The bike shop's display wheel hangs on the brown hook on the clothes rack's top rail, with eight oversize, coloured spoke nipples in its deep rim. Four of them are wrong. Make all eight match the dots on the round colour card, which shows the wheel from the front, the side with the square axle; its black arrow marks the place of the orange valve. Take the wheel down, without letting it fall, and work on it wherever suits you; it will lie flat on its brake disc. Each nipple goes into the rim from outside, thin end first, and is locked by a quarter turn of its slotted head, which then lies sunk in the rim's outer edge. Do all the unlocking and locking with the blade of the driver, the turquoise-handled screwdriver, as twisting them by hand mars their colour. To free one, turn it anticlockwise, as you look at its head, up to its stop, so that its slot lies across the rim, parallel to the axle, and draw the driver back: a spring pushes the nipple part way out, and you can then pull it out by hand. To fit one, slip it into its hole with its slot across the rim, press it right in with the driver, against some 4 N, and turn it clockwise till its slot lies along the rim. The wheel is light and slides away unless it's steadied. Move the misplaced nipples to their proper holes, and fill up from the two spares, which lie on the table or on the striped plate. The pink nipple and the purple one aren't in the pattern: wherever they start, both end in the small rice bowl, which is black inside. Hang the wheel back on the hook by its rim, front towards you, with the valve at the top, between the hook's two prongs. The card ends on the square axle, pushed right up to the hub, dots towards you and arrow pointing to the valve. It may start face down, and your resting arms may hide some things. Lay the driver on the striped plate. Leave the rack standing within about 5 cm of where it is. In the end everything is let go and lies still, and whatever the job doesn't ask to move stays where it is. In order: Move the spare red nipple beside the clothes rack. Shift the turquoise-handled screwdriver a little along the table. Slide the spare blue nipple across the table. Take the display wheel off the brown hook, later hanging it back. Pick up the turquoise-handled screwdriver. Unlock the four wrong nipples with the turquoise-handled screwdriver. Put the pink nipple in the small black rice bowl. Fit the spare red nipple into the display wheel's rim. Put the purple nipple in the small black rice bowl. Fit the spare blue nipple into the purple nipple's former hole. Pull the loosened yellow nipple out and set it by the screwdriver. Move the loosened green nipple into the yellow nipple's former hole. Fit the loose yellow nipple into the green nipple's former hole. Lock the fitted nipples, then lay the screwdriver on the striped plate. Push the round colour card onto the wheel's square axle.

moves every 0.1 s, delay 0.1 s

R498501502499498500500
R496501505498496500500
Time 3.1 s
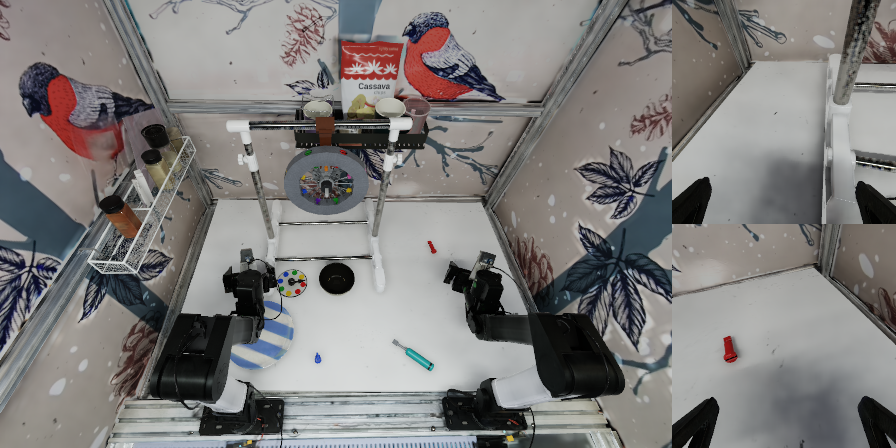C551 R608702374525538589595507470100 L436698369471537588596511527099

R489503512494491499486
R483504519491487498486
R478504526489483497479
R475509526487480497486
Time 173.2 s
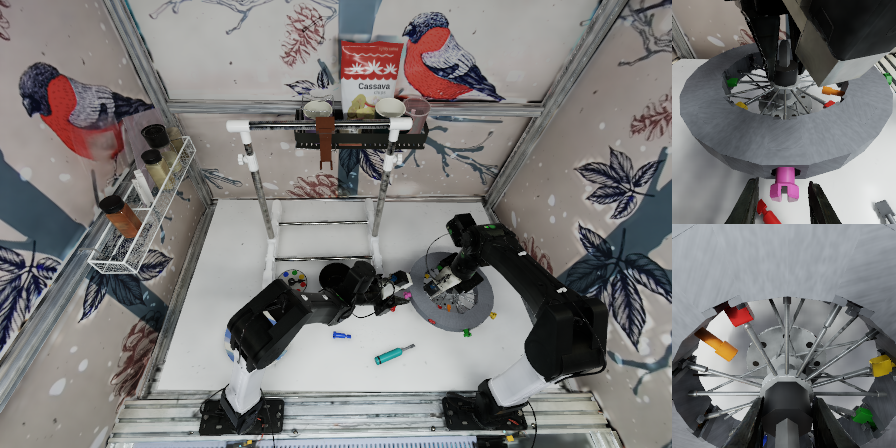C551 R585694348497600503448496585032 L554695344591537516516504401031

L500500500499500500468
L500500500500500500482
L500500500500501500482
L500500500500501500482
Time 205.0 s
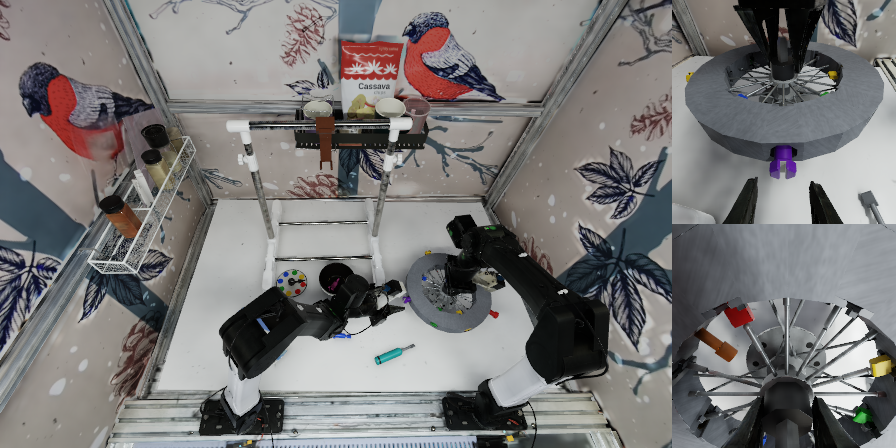C551 R586694349500600499485499401032 L549696339591535524524504403033

hold
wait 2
L502497500499500501500
L504495501497500504500
L506495502497500503500
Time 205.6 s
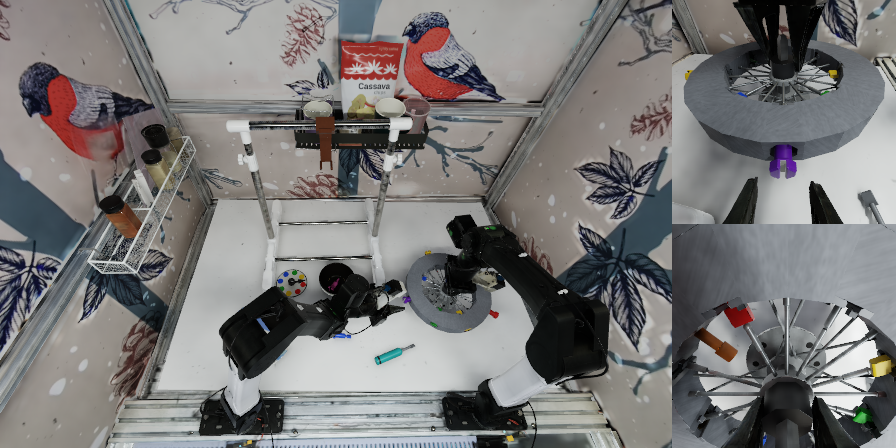C551 R586694349500600499485499401032 L550696340590536523524503403033

L507496502498500502500
L505498499
L505500499
L504500499
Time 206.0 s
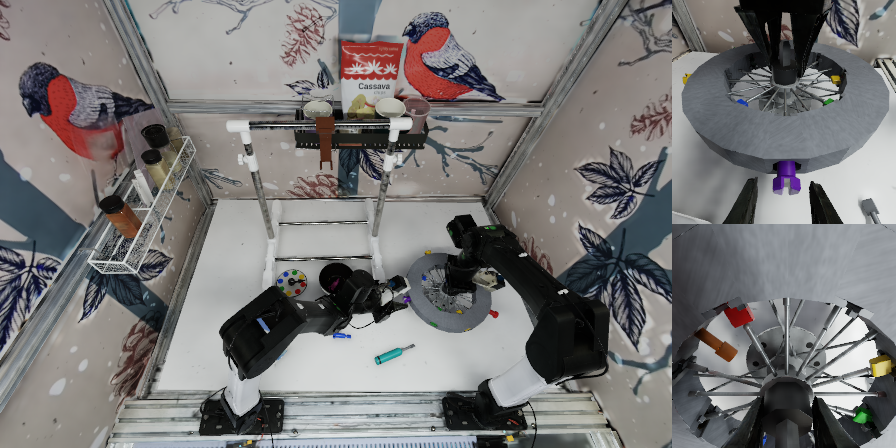C551 R586694349500600499485499401032 L552695340590538522524501403033

L503501500
L501502500
L501502500
hold
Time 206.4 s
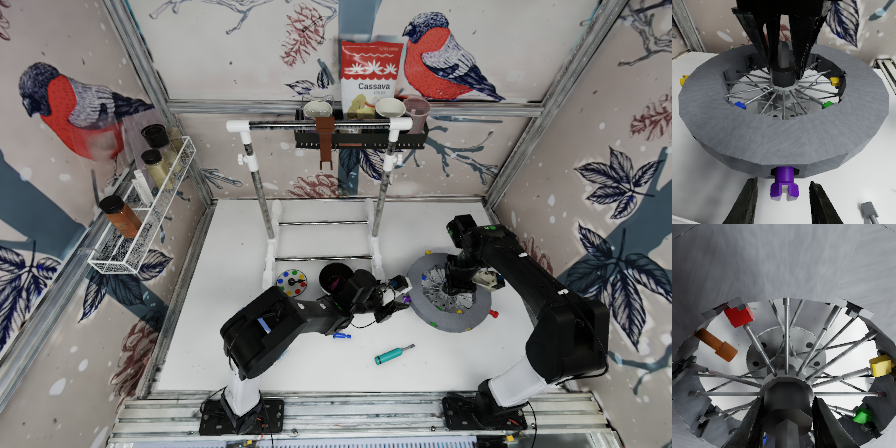C551 R586694349500600499485499401032 L552695340590538522524501403033

hold
hold
hold
hold
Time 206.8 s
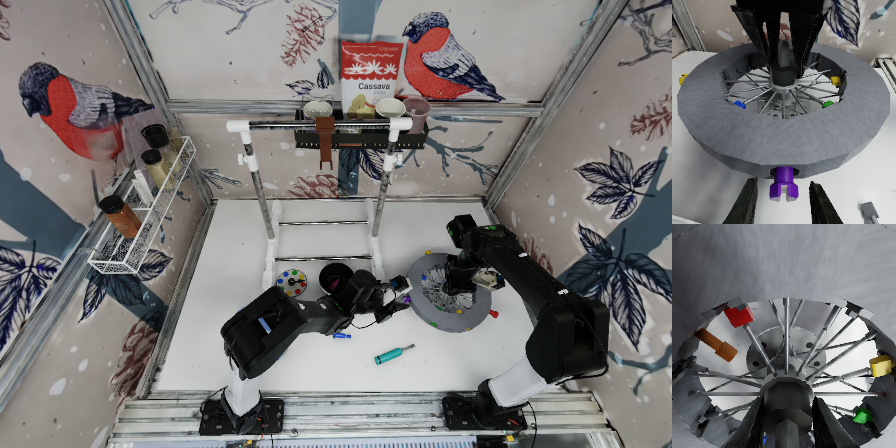C551 R586694349500600499485499401032 L553695340590538523524501403033

L500500500500500500466
L500500500500500500466
L500500500500500500482
L500500500500500500482
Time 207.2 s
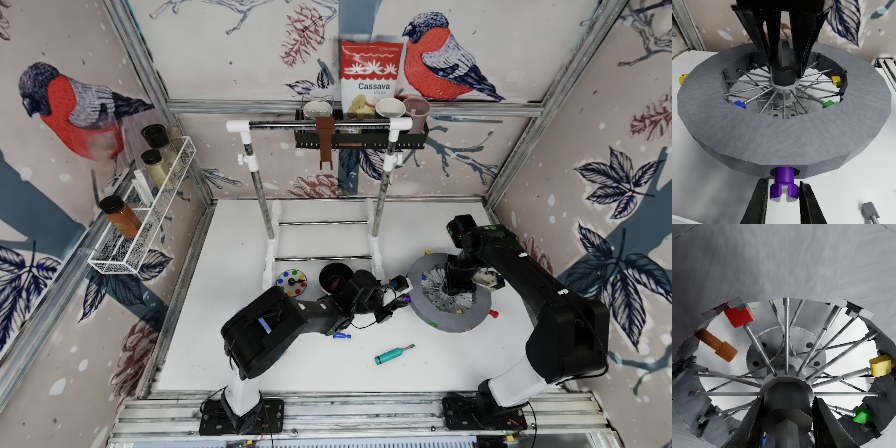C551 R586694349500600499485499401032 L553695340589538523524501403018

L500500500500500500482
L498500499
L496500499
L491500497
L485500496
L479500494
L476500491
L479499493
L481499494
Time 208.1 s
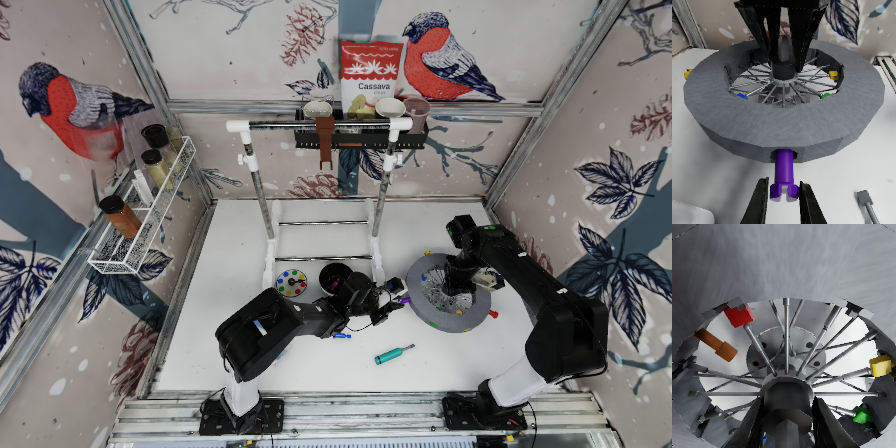C551 R586695349500600498485498401032 L548695339589538523525501403018

L484499494
L483499494
L484498493
L487496494
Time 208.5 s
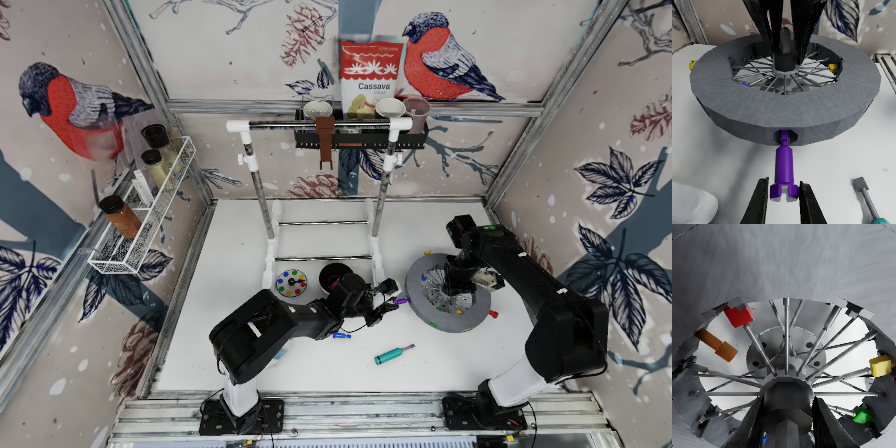C551 R586695349500600498485498401032 L545696338589539523525500403018

L487496494
L486496494
L488496494
L491496495
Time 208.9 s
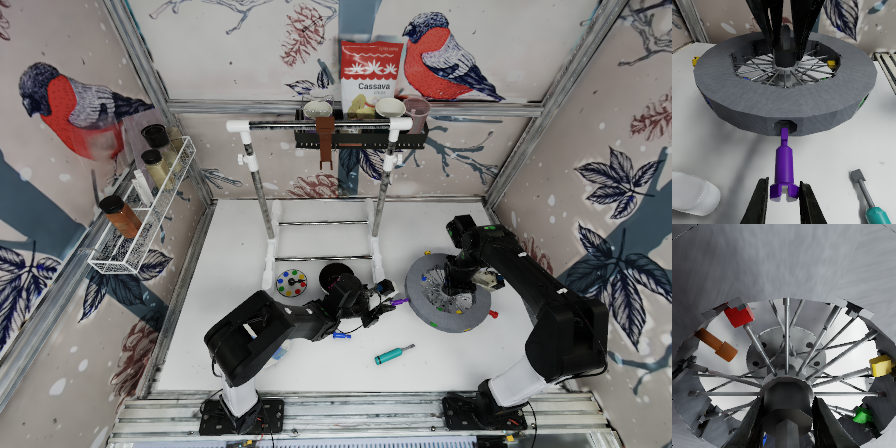C551 R586695349500600498485498401032 L542697338589540523526500403018

L494493496502502499490
L495493496502502499490
L495493496502502499490
L495492496502502499490
L496492497502502498490
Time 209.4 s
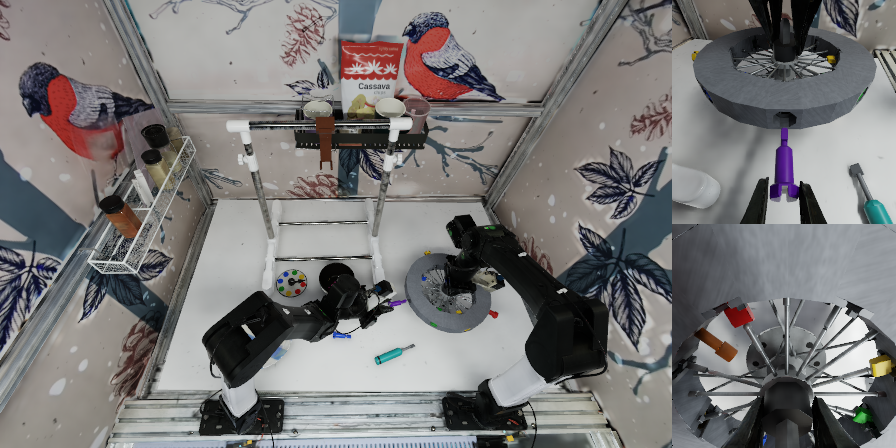C551 R586695349500600498485498401032 L542696337589540523525500403018

L497496498
hold
hold
L501498501
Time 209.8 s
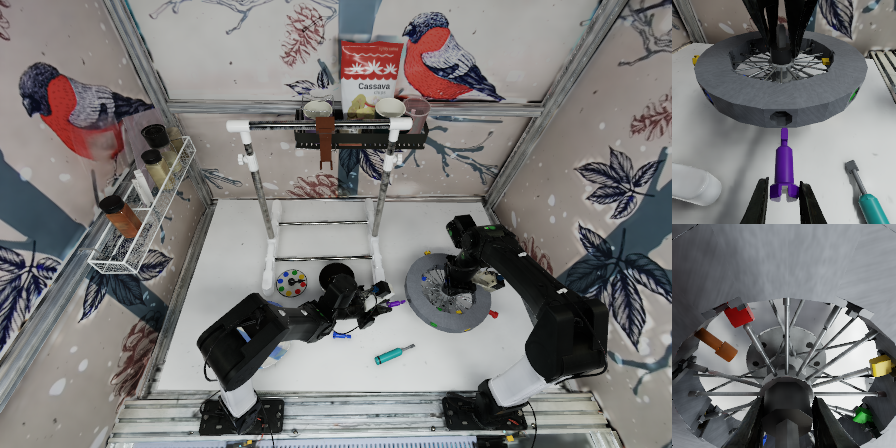C551 R586695349500600498485498401032 L541696336589539522523501403018

L501498501
L501498502
L501499501
hold
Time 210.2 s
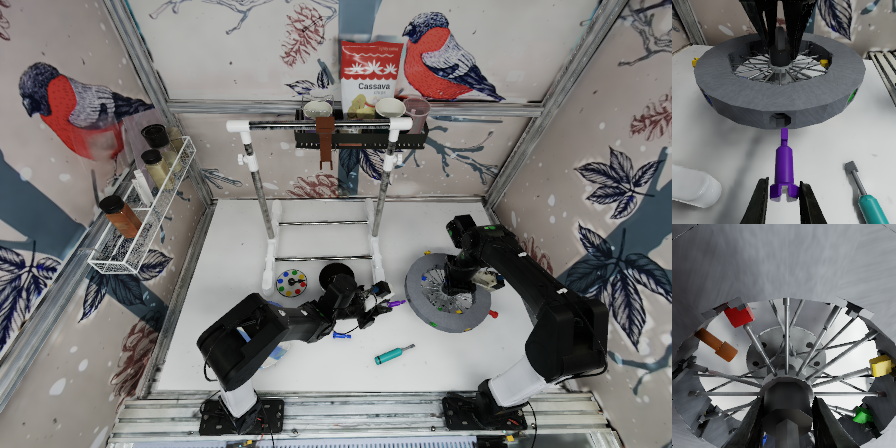C551 R586695349500600498485498401032 L541695336590538522523501403018

hold
hold
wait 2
L490501505497495504490
L481502509495491507490
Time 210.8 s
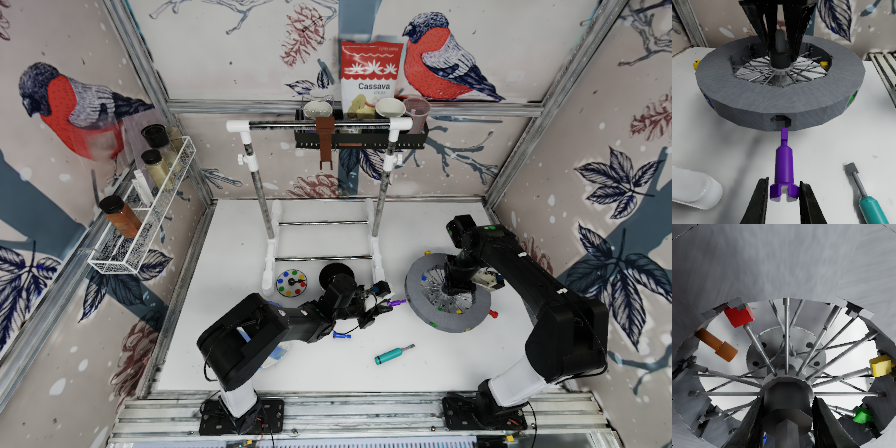C551 R586694349500600498485498401032 L541695336590538522523501403018

L471502515492486511490
L465502520490482513490
L462507521487479516490
L462508522486478517490
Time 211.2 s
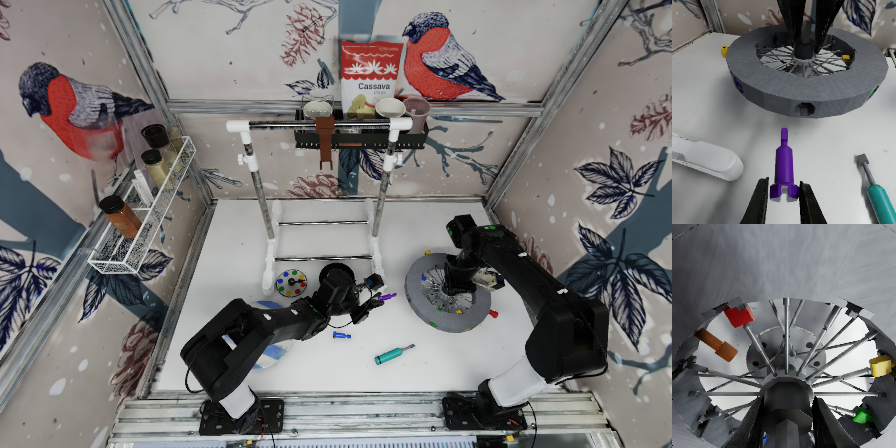C551 R586694349500600499485499401032 L532693342582547532537498407018

L462507523486478518490
L461506522486478518490
L459507521486477518490
L458507519485477518490
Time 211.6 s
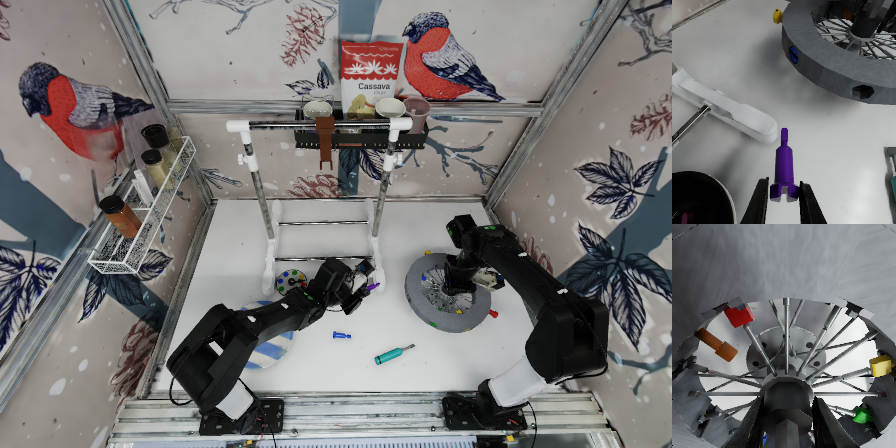C551 R586694349500600499485499401032 L523694349567562541555495417018

L457507518485477518490
L459505517486478517490
L467506511489483514490
L470510507489485513490
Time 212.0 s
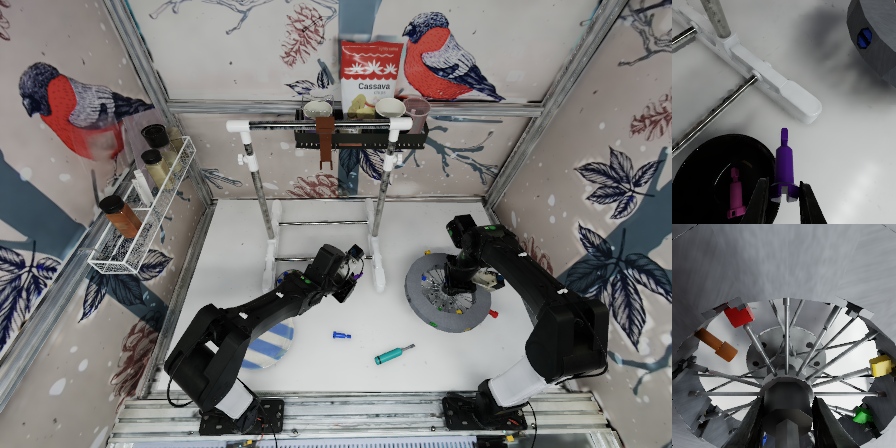C551 R586694349500600499485499401032 L513692356550573546571495429018

L473513505489487513490
L475511506490488512490
L478508506491489510490
L481507504492490509490
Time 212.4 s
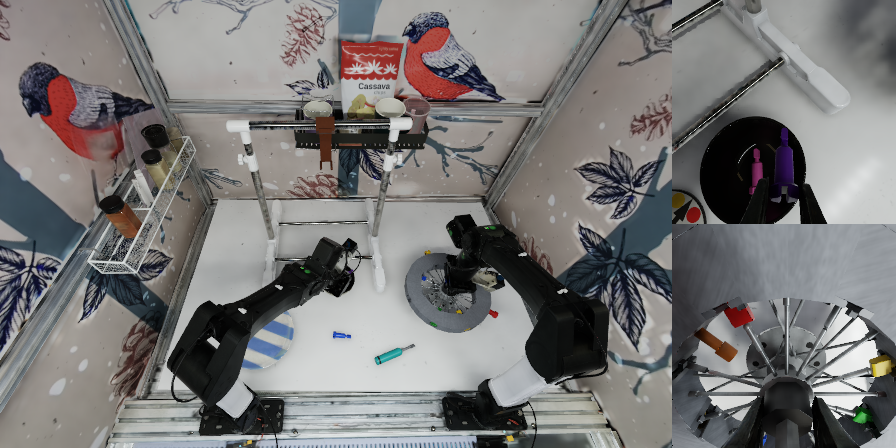C551 R586694349500600499485499401032 L508693358540580544577496437018

L486507501494493507490
L487507501495493507490
L486507502495493507490
L486506504495493507490
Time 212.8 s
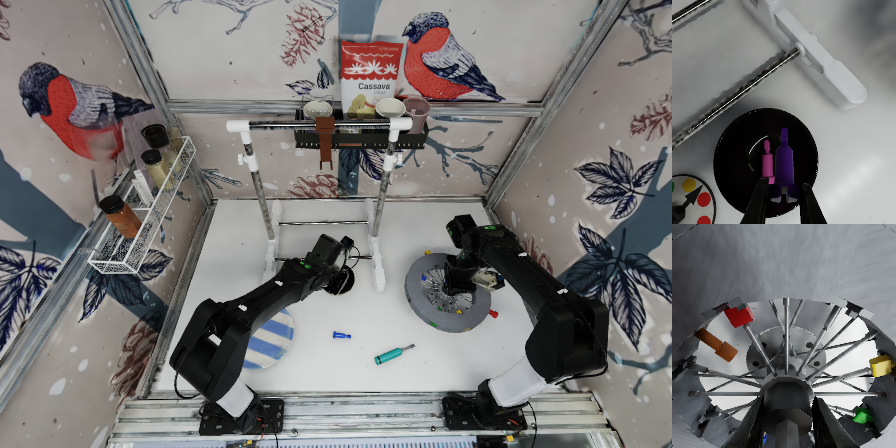C551 R586694349500600499485499401032 L505694359535583543580497441018

L485505505495492507490
L488505503495494506490
L490505501496495505490
L492505500496496504490
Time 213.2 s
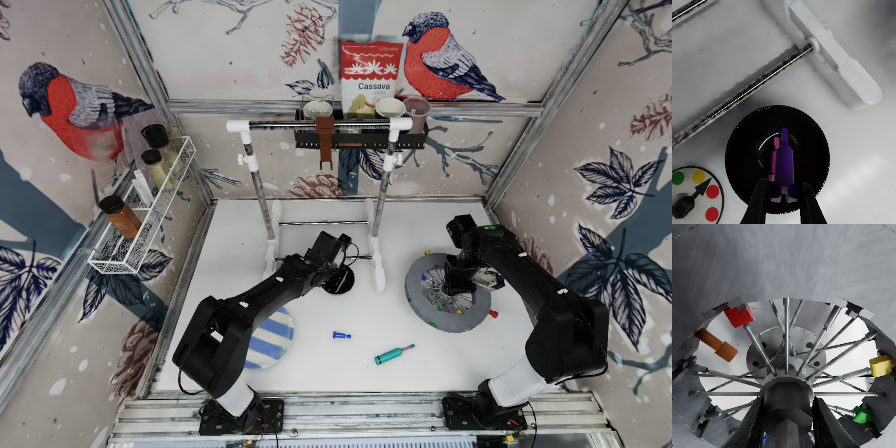C551 R586694349500600499485499401032 L503694361531585543583498444018

L493504499497497504490
L494504500497497504490
L494504500498497504490
L495503500498498503490
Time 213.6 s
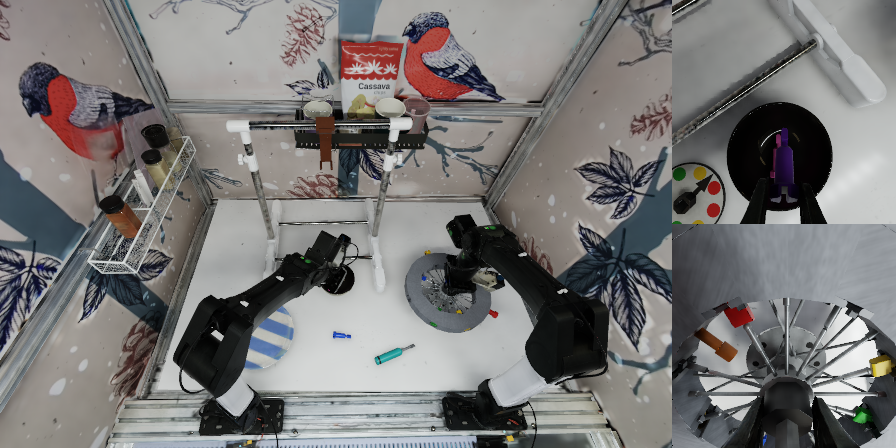C551 R586694349500600499485499401032 L503694361529586542583499445018

L496503499
hold
hold
hold
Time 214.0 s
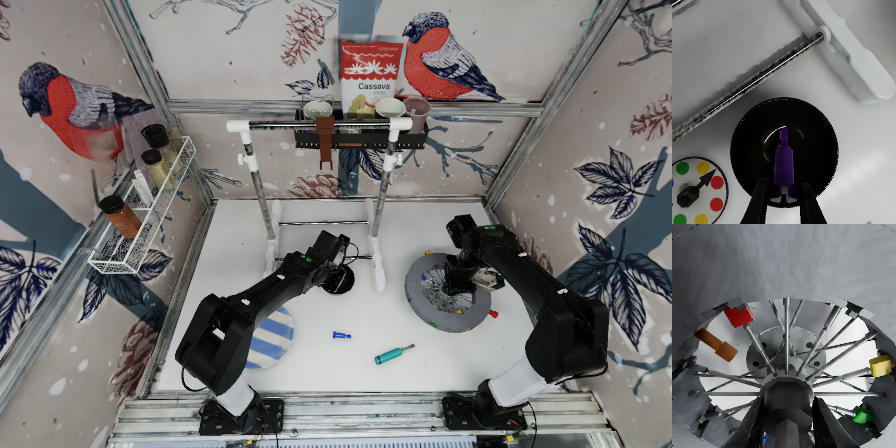C551 R586694349500600499485499401032 L502695360527587541584500446018

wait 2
L501502501
L501504501
L501511501
L501515501
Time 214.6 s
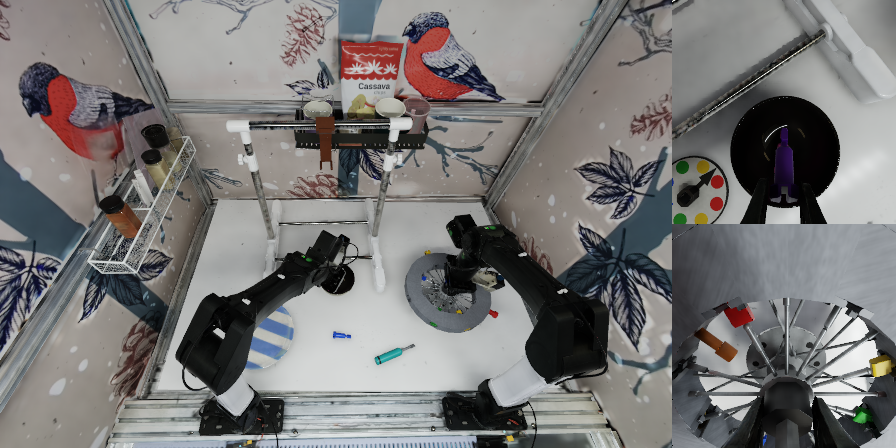C551 R586694349500600499485499401032 L502696360526587541584500446018

L501515500
L500517499
L500516499
L500516499
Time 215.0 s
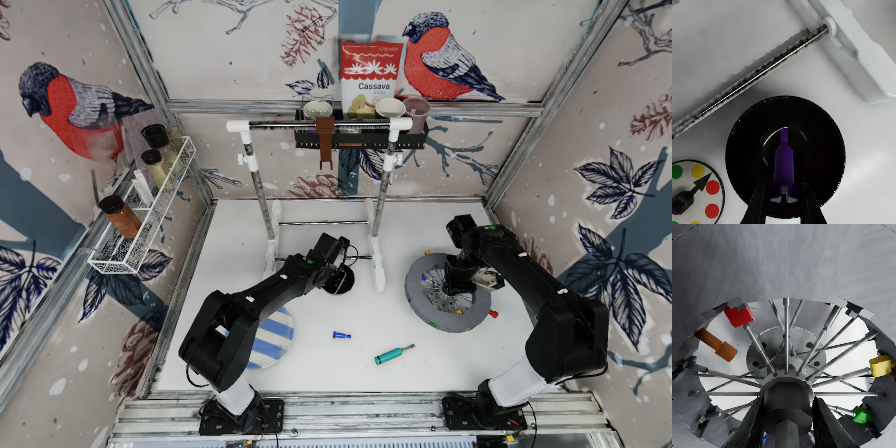C551 R586694349500600499485499401032 L502699361527587541584500446018

L500516499
L500514499
L500513499
L500513499
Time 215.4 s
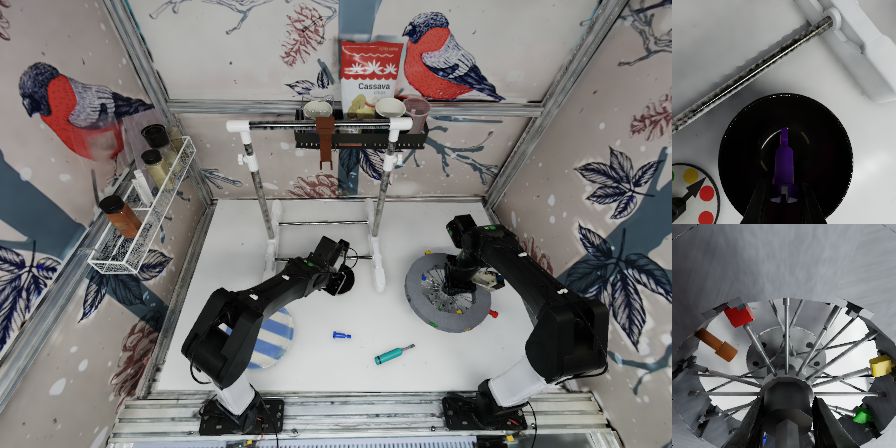C551 R586694349500600499485499401032 L502702361527587541584500446018

L500512499
L500510498
L499507498
L499506497
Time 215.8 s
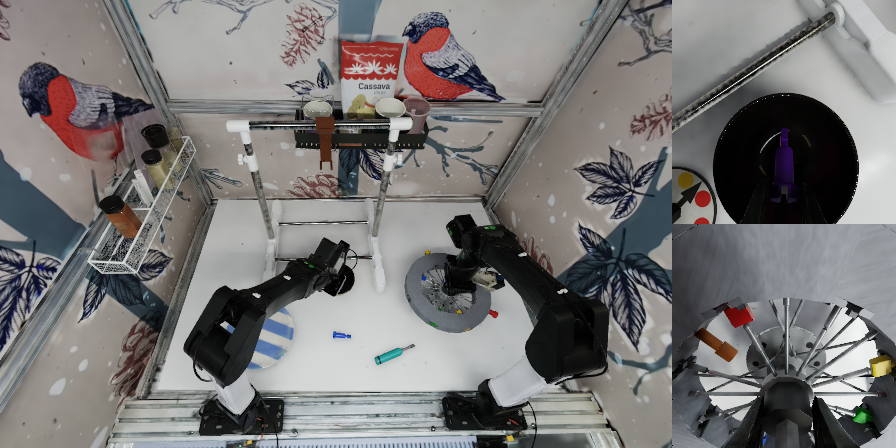C551 R586694349500600499485499401032 L502704361527587541584500446018

L499506497
L499506497
L499505497
L500502499
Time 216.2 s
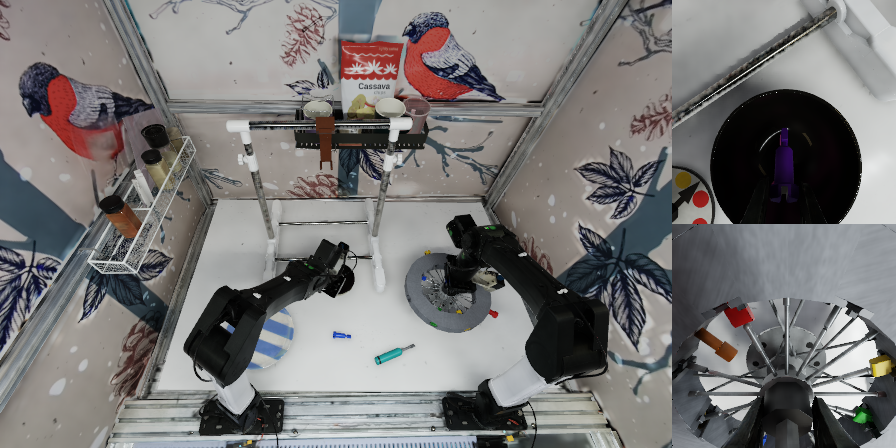C551 R586694349500600499485499401032 L502705361527587541584500446018

hold
hold
hold
hold
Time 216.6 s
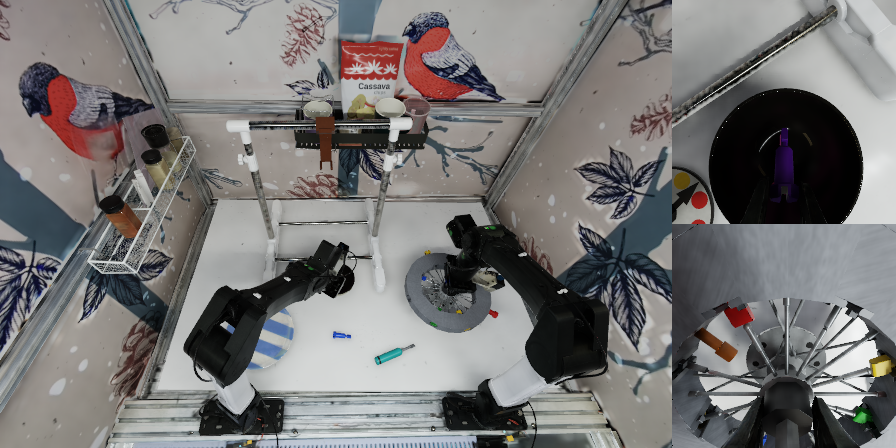C551 R586694349500600499485499401032 L502705361527587542584500446018

hold
L500500499500500500516
L500500499500500500516
L500500499500500500514
hold
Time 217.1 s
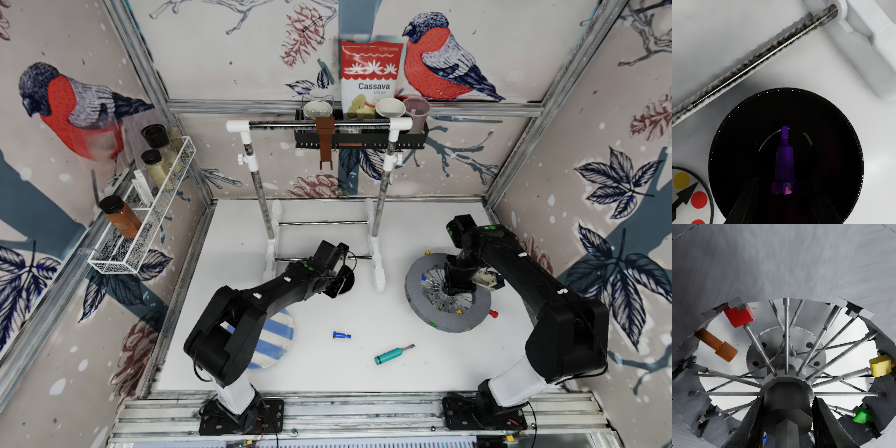C551 R586694349500600499485499401032 L502705361527587541584500446033

hold
hold
L500493500
L500487500
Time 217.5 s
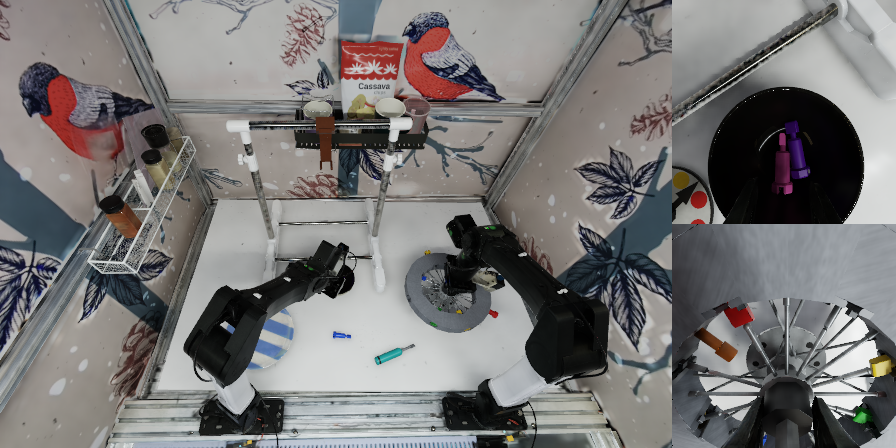C551 R586694349500600499485499401032 L502706361527587541584500446033

L500475497501502499500
L500464495501504498500
L501458489504511494500
L501460483506516491500
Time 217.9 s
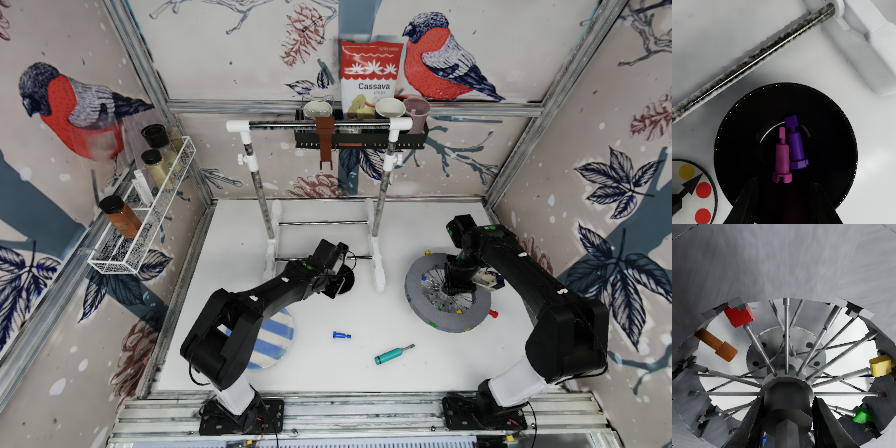C551 R586694349500600499485499401032 L501700359528587541583499444033

L500470475506522490500
L500481470505525490500
L503487470505527489500
L506487472507528488500
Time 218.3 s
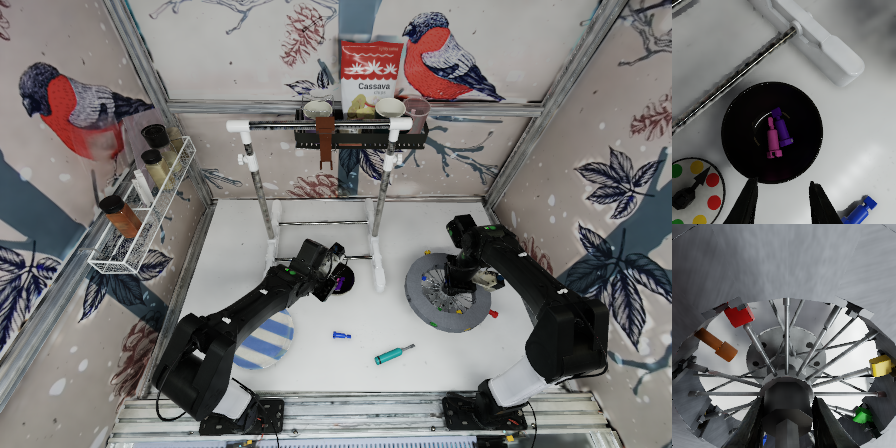C551 R586694349500600499485499401032 L498694352543582539572495430033

L508490472508529487506
L509492472509529486506
L509495472509529485500
L509496472510530485500
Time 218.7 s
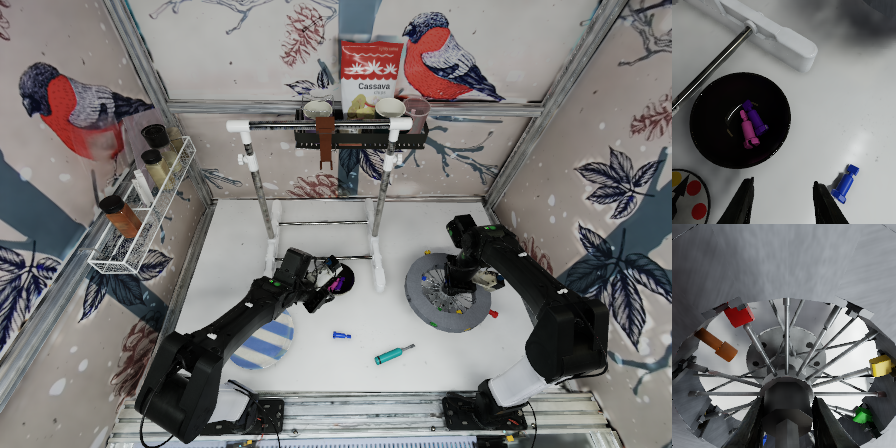C551 R586694349500600499485499401032 L497695343559575530553491416038

L509498472510530484500
L509500471511530484500
L508505470511530484500
L508508471511529484500
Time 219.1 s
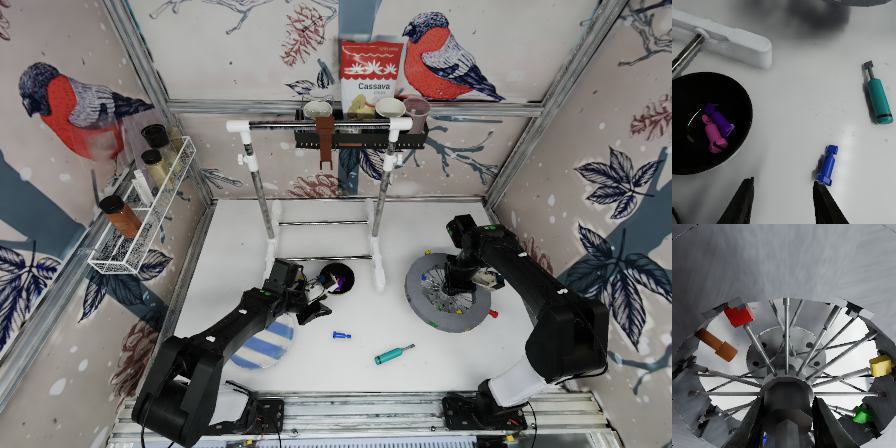C551 R586694349500600499485499401032 L497699335573566518531492405038

L508505479509523487500
L507506482507520488505
L506504485507518489505
L505506485506516489500
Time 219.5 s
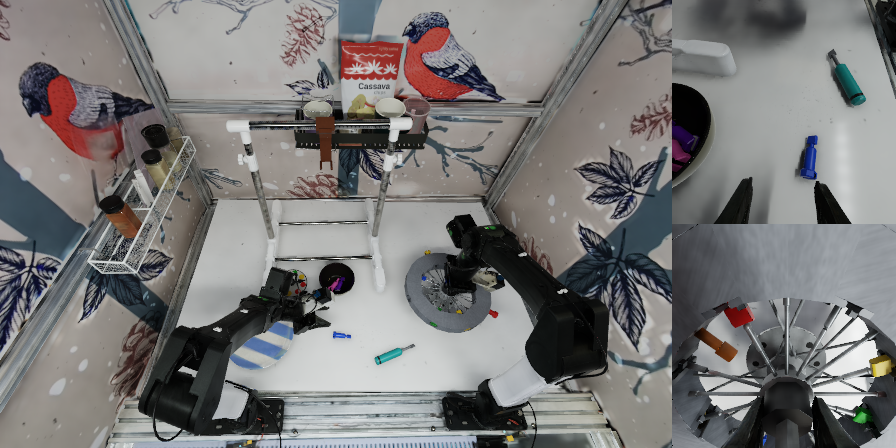C551 R586694349500600499485499401032 L497703330581558508512496401043

L504507484504514491500
L504504486504513491500
L504499490503510493500
L503499491502508493500
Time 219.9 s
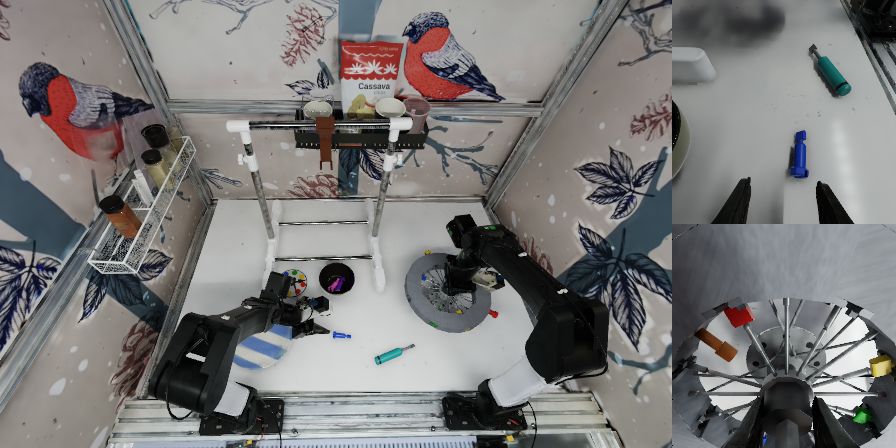C551 R586694349500600499485499401032 L498707327584555501502499400043

L503500490501508493500
L502502489500508493500
L502504488500508493500
L502501489500507494500
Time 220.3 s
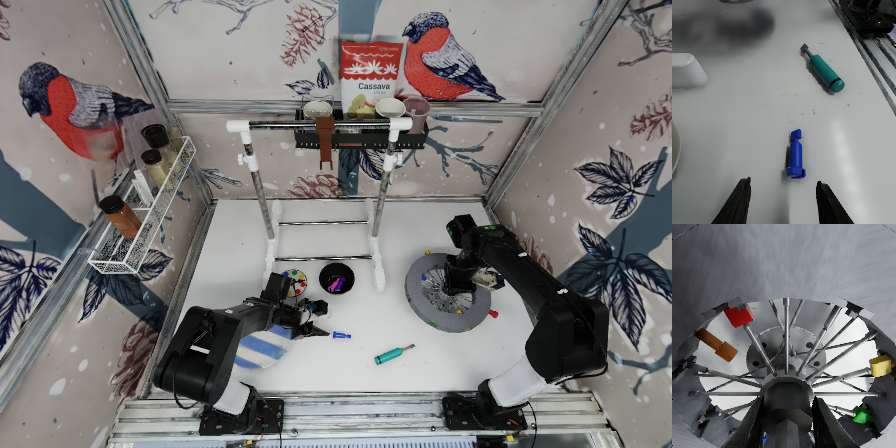C551 R586694349500600499485499401032 L498709326585553498497501400043

L502499491500505494500
L502496493499504495500
L502496494498503495500
L502496494498503496500
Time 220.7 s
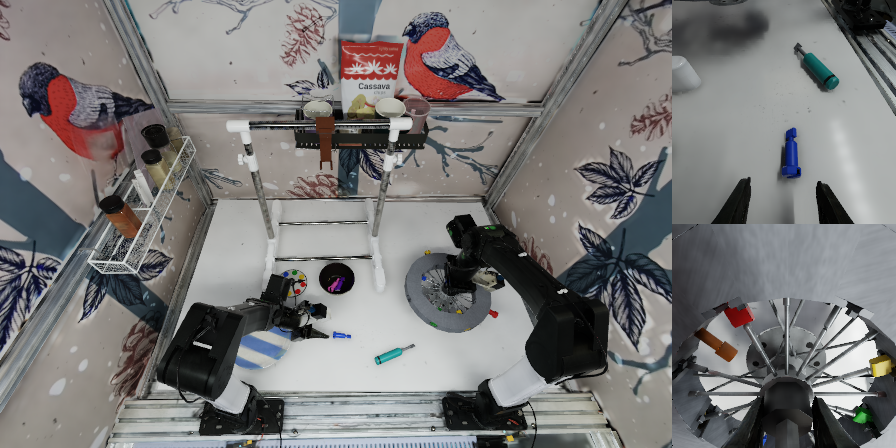C551 R586694349500600499485499401032 L498709325586552497494503400043

L502496494497502496500
L502496495498502497500
L501497497498501498500
L500499498
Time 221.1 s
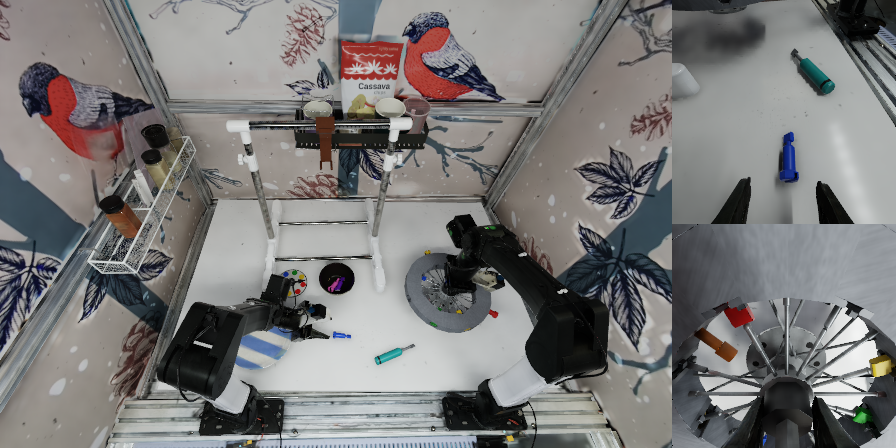C551 R586694349500600499485499401032 L498708324587549495493503400043

hold
hold
hold
hold
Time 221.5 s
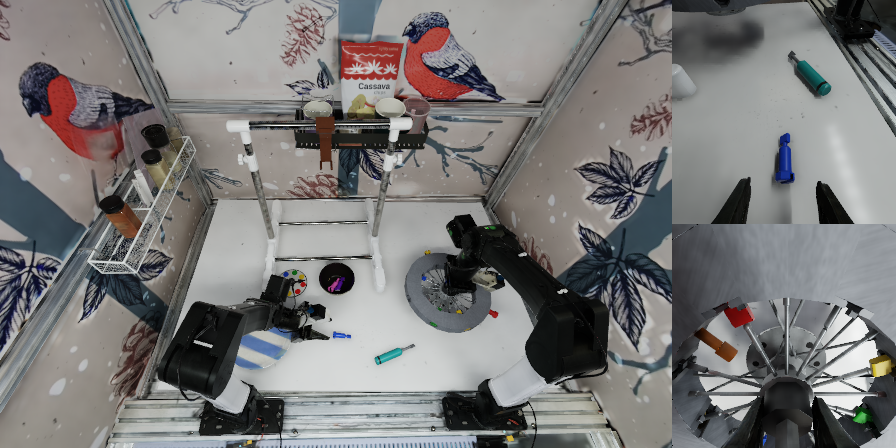C551 R586694349500600499485499401032 L498708324587548494492501400043

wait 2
L503503501
L506507501
L510514500
L512518499500500500500
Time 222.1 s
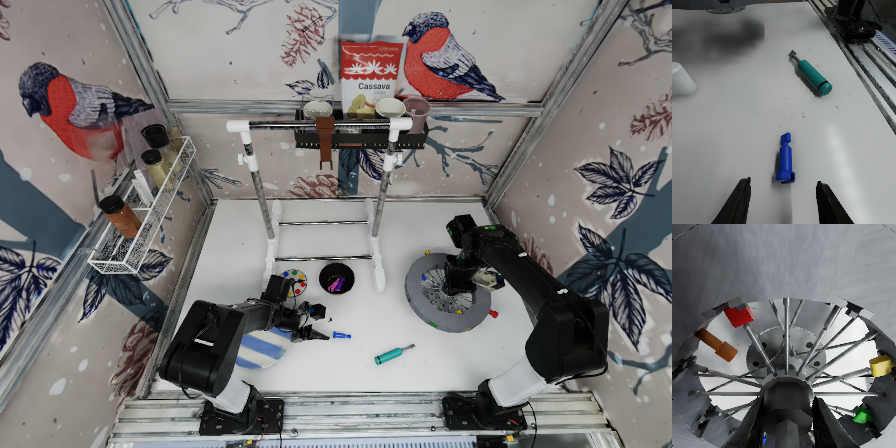C551 R586694349500600499485499401032 L499710324588548494493501400043

L512519497
L508514501
L505511503503499501495
L503511504503499501495
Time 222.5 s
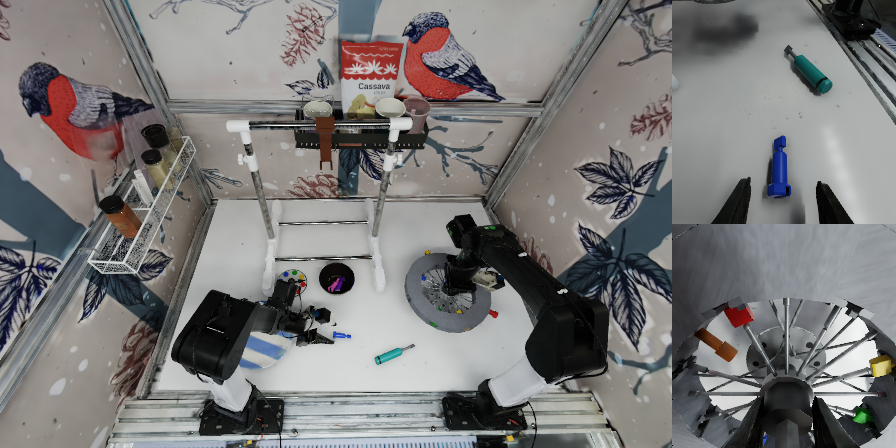C551 R586694349500600499485499401032 L502714323588547492491499400041

L503513501
L502514500
L502510499
L501510500
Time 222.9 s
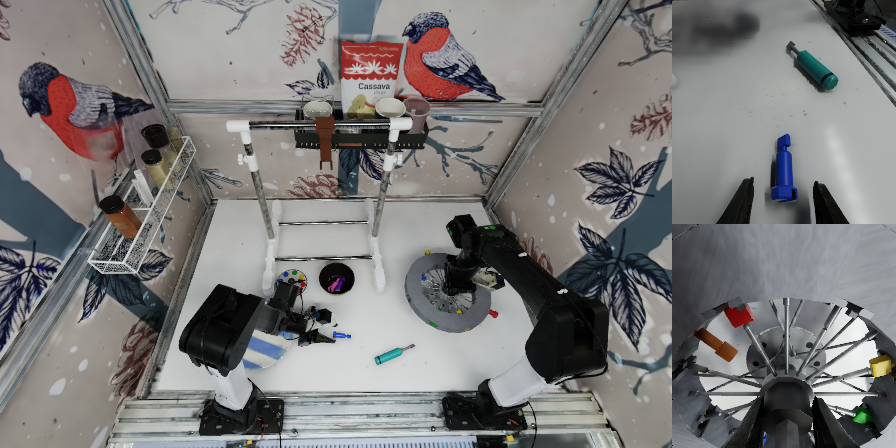C551 R586694349500600499485499401032 L502717323588547492491500400039

L500511500
L500511499
L500508498
L500505499
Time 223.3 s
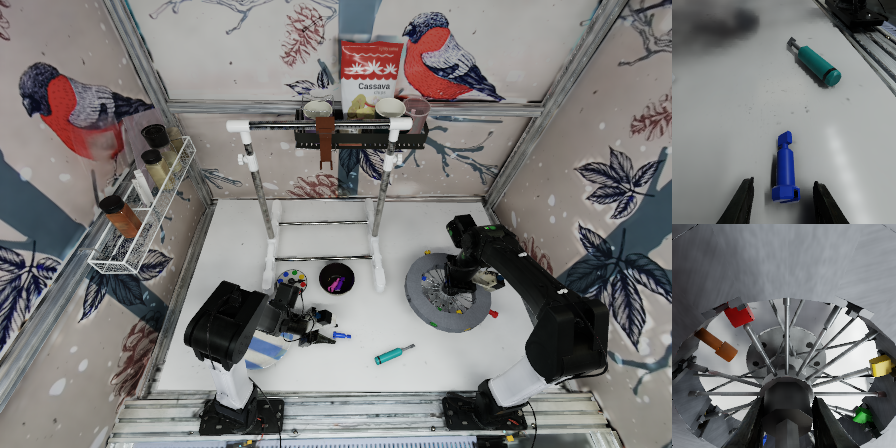C551 R586694349500600499485499401032 L503718324588546492491500400039

L500505499
L499505499
L499505499
L499505499
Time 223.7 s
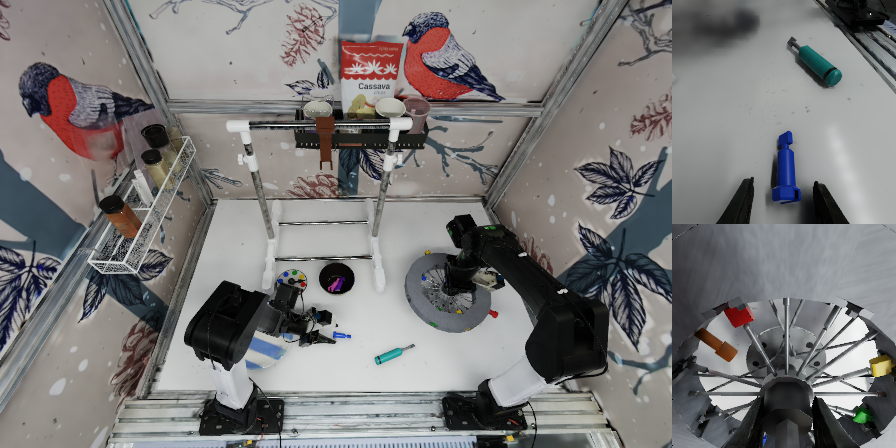C551 R586694349500600499485499401032 L503719323588547493491501400039

L500503499
L500502500
hold
hold
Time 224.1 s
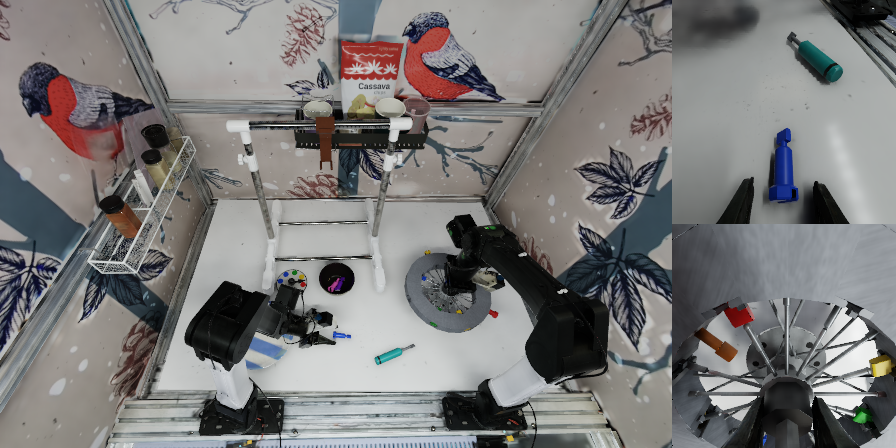C551 R586694349500600499485499401032 L503719323587548493492501400038

hold
L499500500500500500461
L499500500500500500461
L500500500500500500482
